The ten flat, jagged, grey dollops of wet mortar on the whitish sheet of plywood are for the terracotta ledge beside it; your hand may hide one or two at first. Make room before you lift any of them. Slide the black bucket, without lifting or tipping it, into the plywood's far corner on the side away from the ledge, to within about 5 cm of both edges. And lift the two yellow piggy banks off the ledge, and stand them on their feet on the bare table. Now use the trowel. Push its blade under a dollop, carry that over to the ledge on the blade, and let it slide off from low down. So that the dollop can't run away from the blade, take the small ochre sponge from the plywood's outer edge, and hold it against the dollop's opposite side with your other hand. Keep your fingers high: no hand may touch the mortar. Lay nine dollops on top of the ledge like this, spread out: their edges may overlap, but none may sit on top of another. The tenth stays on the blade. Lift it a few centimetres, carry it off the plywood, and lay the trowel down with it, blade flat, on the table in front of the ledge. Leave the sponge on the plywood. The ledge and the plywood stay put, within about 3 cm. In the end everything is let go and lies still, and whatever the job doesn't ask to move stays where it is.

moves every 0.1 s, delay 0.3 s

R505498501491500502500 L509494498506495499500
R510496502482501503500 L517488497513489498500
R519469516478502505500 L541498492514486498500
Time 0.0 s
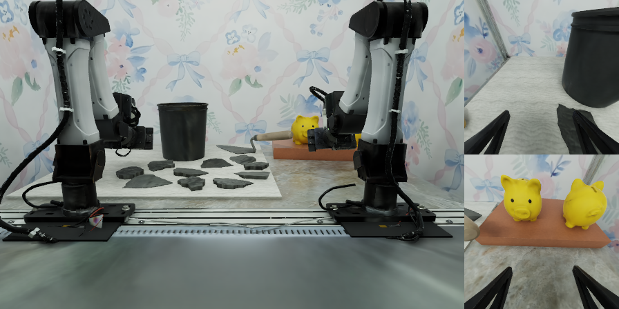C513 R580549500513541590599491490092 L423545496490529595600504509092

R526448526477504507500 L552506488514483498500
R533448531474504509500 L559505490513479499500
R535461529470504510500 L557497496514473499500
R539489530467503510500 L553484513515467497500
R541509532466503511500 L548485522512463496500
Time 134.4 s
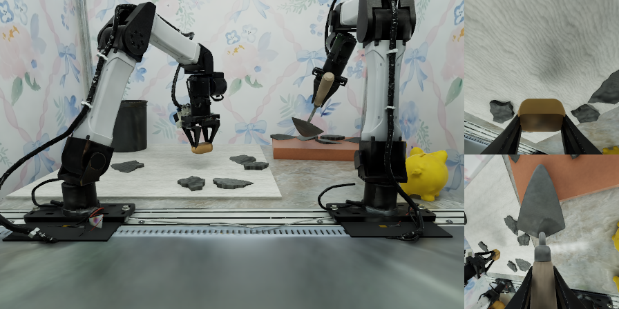C513 R567516492470593521589536472027 L479548482501600501567498574051

R487503487503490497490 L479501505500495500490
R476505475505483494490 L462500508500491500490
R468505469507478493490 L450496513502488499490
R465504469509474492490 L444494514503486499490
R465504473510473491490 L443494514503487499490
R466505479511474491490 L445496514503487499490
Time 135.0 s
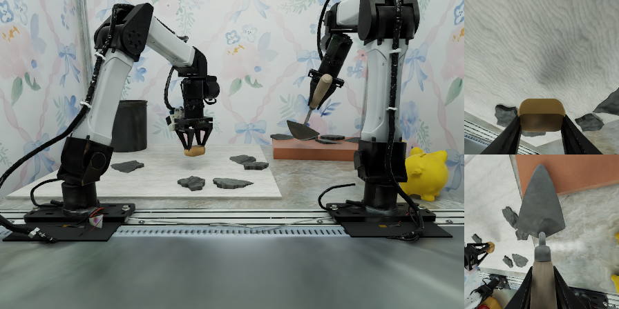C513 R560518484471594518594532485027 L468550483500600498560502580051

R466506482511474491490 L445497514502488499490
R465505486511474491490 L445498513502488499490
R465503489511474491490 L445497513502488499490
R464503493511474492490 L445497512502488499490
R463504494511474493490 L445496512502488500490
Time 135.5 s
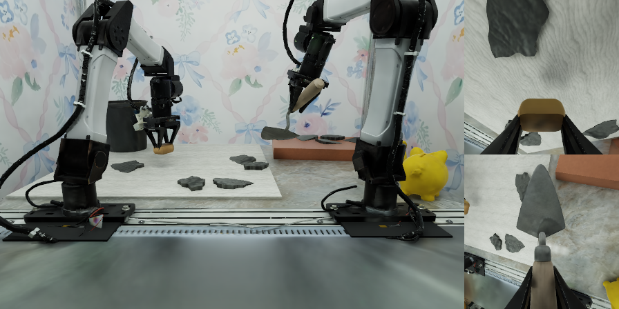C513 R544519470473595516595523524027 L444550488500600499541501591051

R463507497511474494490 L445496513502488500490
R461509499510474495490 L445497515502488500490
R459512503509474496490 L444498517502488500490
R457515507508474496490 L443503516500488500490
R453517510508473496490 L449510514499490499490
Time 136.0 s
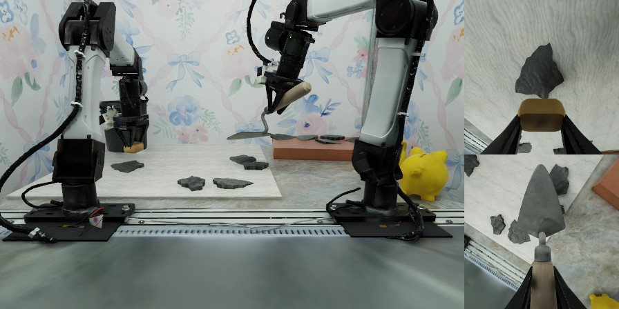C513 R528519463474595517580512559027 L420548492500600502520498598051

R450514512509472498490 L454515512499491499490
R444509516510473500490 L471519508498495499490
R440506519510473502490 L484522506
R440509519509478502490 L493518507
R442514518508482502490 L497515507
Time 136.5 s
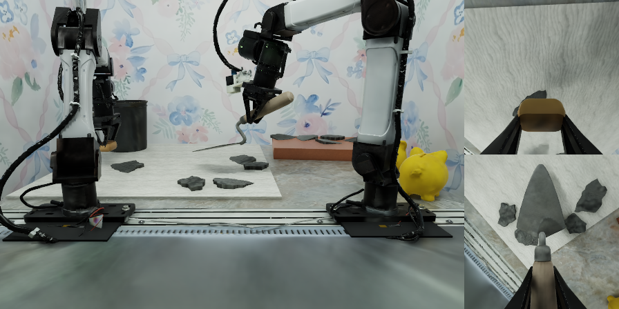C513 R512526460474596511554505584027 L398551496499600502503498600051

R454519513505489501490 L499514504
R463521511504494501490 L500513503
R474517510503498501490 L500511502
R480512511503499502490 L500510502
R484507511503500502490 L500510502
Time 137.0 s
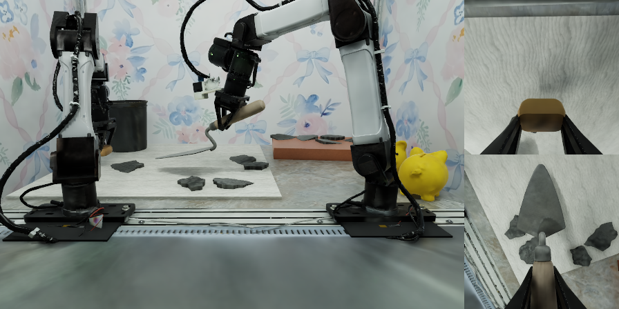C513 R494532462472596510534500594027 L397553498499600503503497600051

R487504511503501502490 L500510502
R489504510503501502490 L500509501
R490504510 L500505501
R490504510
R491504509
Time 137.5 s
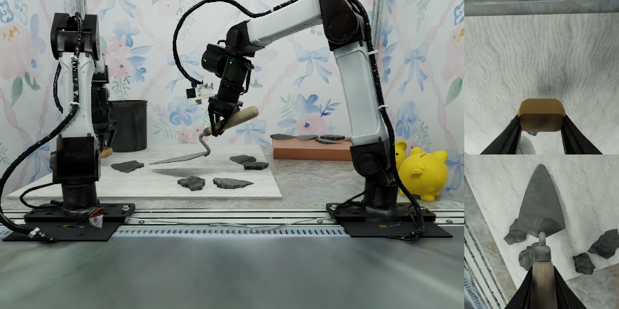C513 R491534463471595511532499595027 L397556498500600501504499600051

R492504508
R494501506
R496498504
R498497502
R499498501
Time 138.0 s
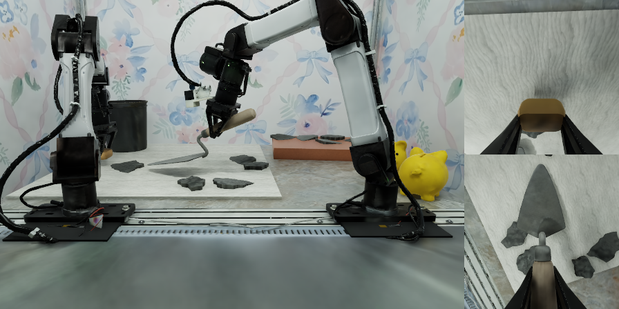C513 R489536464471595512533498594027 L397556498499600502504498600051

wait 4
R497507502 L499505501
R493515504 L499510501
R491519505 L498515500
R491521504499500499490 L499520498
R494515502 L499520497
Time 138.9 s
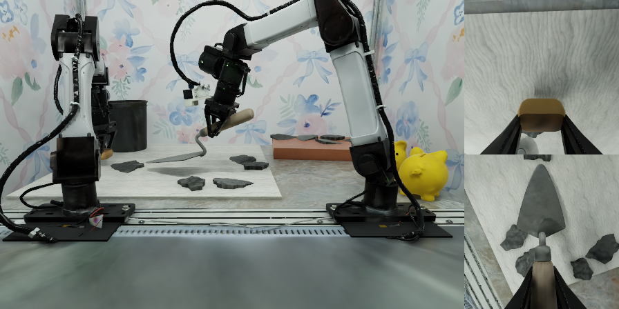C513 R488537466470595513533498594027 L397557498500600503504497600051

R497509500 L499517498
R499504499 L499511500
R500504498 L499507501
R500504498 L506500501501500500490
R500504498 L513495501503499501490
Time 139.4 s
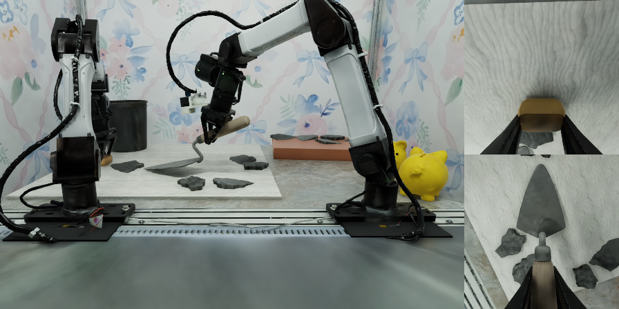C513 R486540467471595512533498594027 L396562497500600502504498600051

R499508499 L515499496500500500490
R499513500 L515503493499500500490
R496509501 L512502493
R495504502499501498490 L510502493
R490501503 L510502493497500498490
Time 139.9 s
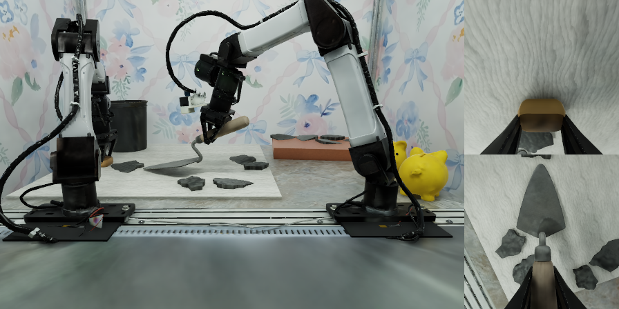C513 R485540467470594513533498594027 L397563497499600503504497600051

R487501504 L510502493497500498490
R486502504 L516501492498499498490
R487502504 L521500491
R485503504 L531500488
R481505505499500498490 L542501484498499497490
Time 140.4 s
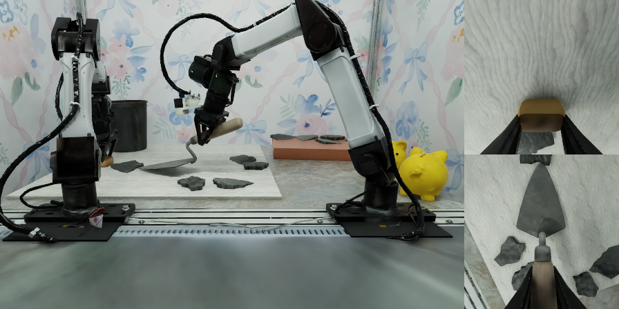C513 R481541469470595513534498594027 L397563497498600504504496600051

R479499506 L551501479497500496490
R480492506 L555501475496500496490
R480490507 L541494481496499496490
R480489507 L526486487496498497490
R480491507500501500490 L513485491497498497490
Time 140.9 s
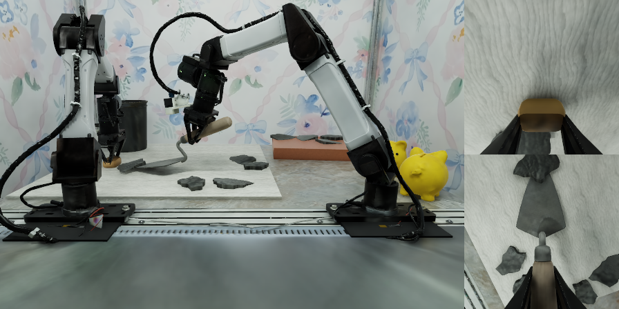C513 R472541472471595512533498594027 L408562494497600505505495600051

R478494507 L510483492497498497490
R477496507502500504490 L511484490497499496490
R475497508502500505490 L513484489496500496490
R477490508504499509490 L502488489495501496490
R478482508505499513490 L492491491493501495490
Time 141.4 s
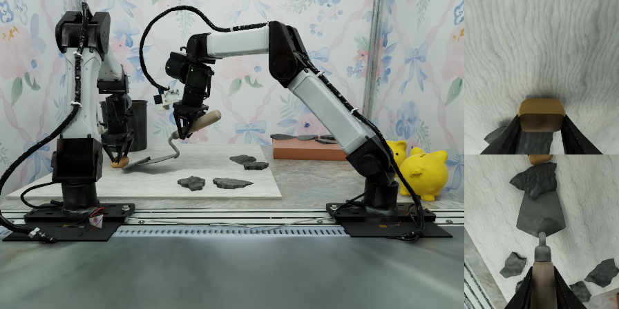C513 R466538474475596511534498594027 L411561493496600504505497600051

R488478505505499516490 L480487496494501495490
R498471503505498518490 L471484502495501497490
R506475497503499514490 L467481504496502498490
R505480494503499510490 L468479505496503498490
R498480501504500510490 L467479506497503498490
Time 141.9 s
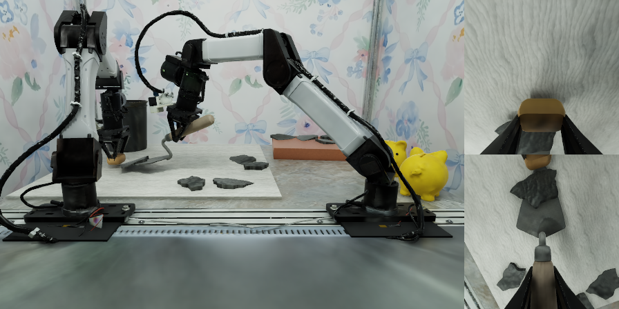C513 R463541475470595513534498594027 L406558493500600500503500600051

R495480504504500509490 L467480506497502499490
R494476505504500509490 L476482505498502500490
R496475504503500508490 L485484506500501500490
R497475503503500507490 L495489501
R497475503503500507490 L500494499
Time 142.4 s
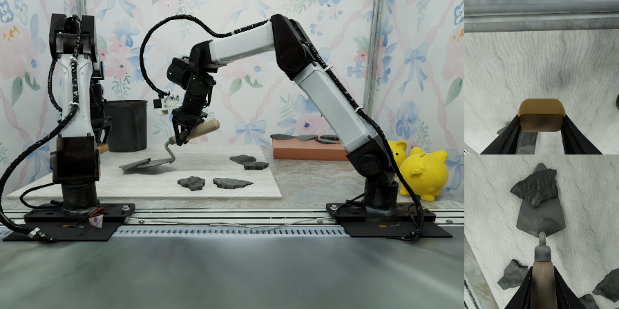C513 R465542473468594513533499594027 L390551500500600502503498600051

R497476502502500507490 L503497497
R497480502502500506490 L503498498
R498488502501500504490 L502498499
R499499502 L502498499
R501506502 L502498499
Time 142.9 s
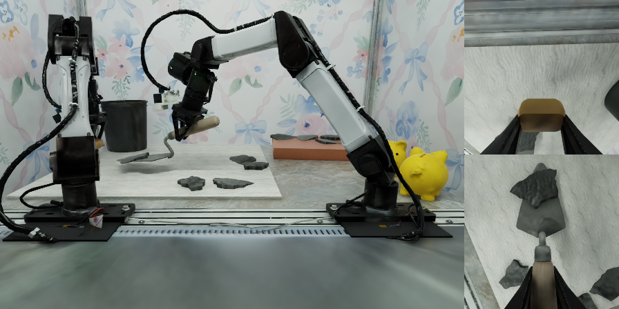C513 R464536473463592515533498594027 L389549500500600503503497600051

R502508501 L502498499
R501508500 L501498500
R501507499
R500507499
R500506499
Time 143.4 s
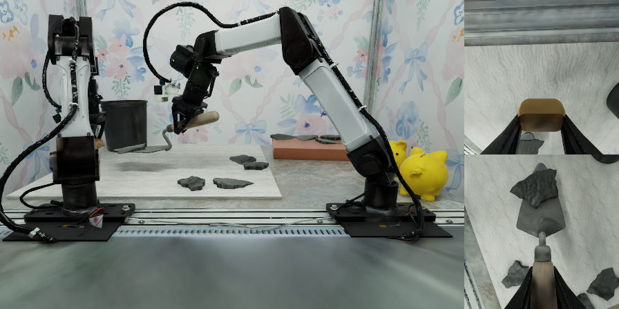C513 R464534474460590516533498594027 L389548500500600501504499600051

R500506499
R500506499
R500506499
R500506500
R500505500
R500505499
R500503500
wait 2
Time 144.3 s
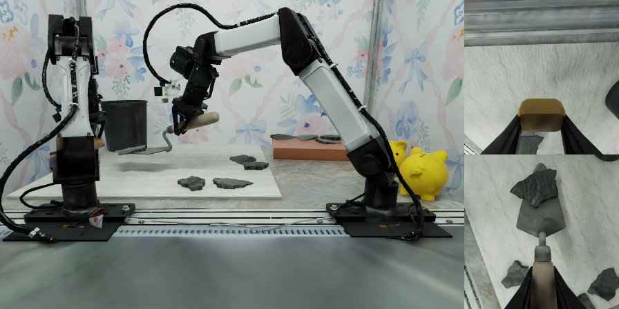C513 R464536474461591515533498594027 L389548500500600501504499600051

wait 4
R507494504502505502490
R515490508504511503490
R531488507504517503490
R544479506505521503490
R551467508507525505490
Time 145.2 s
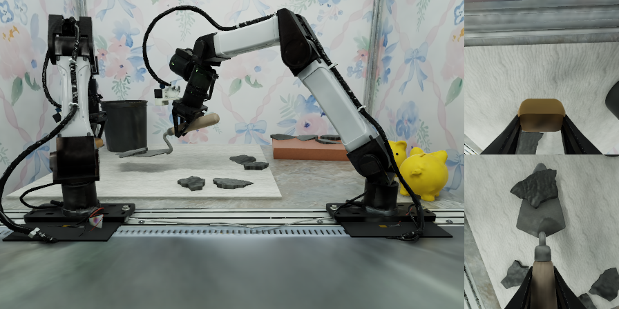C513 R465539473463592515535499594027 L389548500500600501504499600051

R552461510509528507490
R551464511510529507490
R551472511508529505490
R553481509506529501490
R557486508504530498490
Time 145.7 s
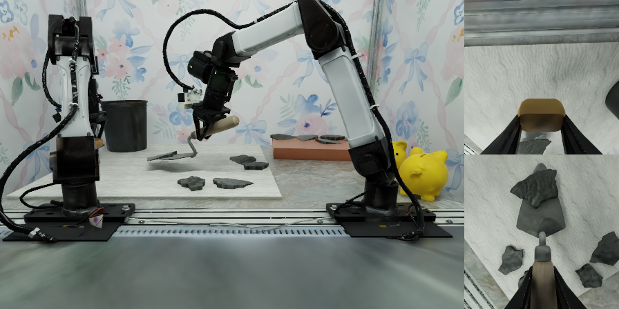C513 R485536471470592524559498581027 L389548500500600501504499600051

R557487510505530498490
R557485511505530498490
R554484515506530498490
R552483518506530498490
R550485521507530498490
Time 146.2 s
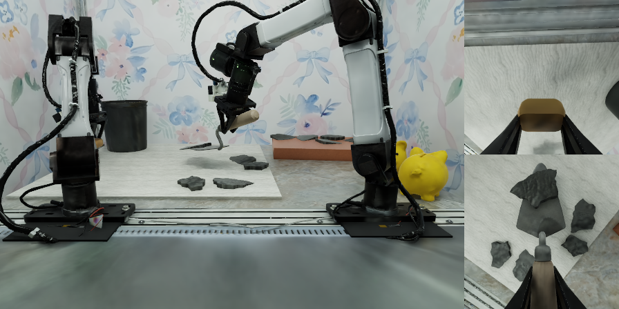C513 R503533472480592532582498558027 L389548500500600501504499600051

R551488522506530498490
R549491527506530497490
R547493531505530497490
R547494534505529497490
R546494537505529498490
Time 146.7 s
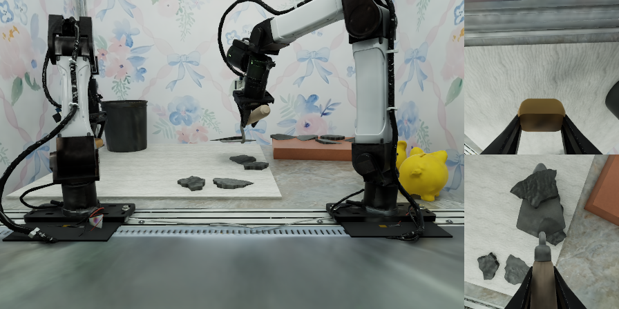C513 R517530480490592538596499528027 L389548500500600501504499600051

R546496540505529498490
R546497541504529497490
R546498543504528497490
R545497543503528496490
R538497536500523499490
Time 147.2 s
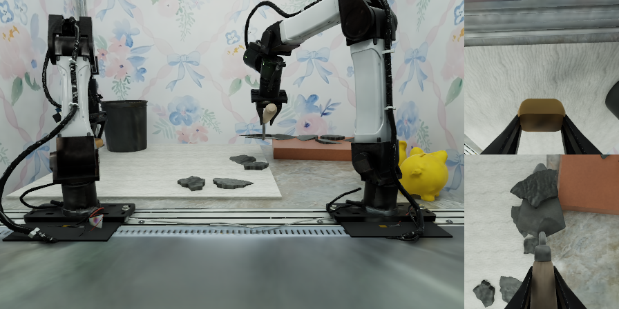C513 R531531492500592539600503494027 L389548500500600501504499600051

R530496528496518503490
R525490518493512508490
R520486511490507513490
R514483506492504514490
R508483502494502513490
